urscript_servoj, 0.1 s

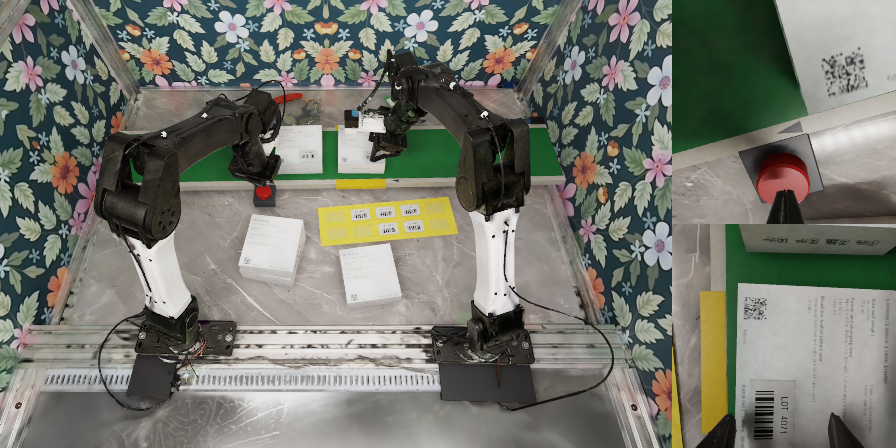R joints 19 128 113 -62 -21 -70, 441 -87 97, 6 42 -91, 100 3 8, 52. L joints -19 108 80 -56 0 -6, 353 178 71, 10 -2 -99, -26 -97 0, 0. Camera -180 -17 838, 48 2 -88, 3 -100 -1
servoj([0.3344, 2.2254, 1.9799, -1.0790, -0.3700, -1.2282]) # right
rq_move(112) # right
servoj([-0.3391, 1.8821, 1.4050, -0.9716, -0.0040, -0.1037]) # left
rq_move(255) # left

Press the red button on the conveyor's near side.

servoj([0.3286, 2.2137, 2.0491, -1.1538, -0.3719, -1.2347]) # right
rq_move(103) # right
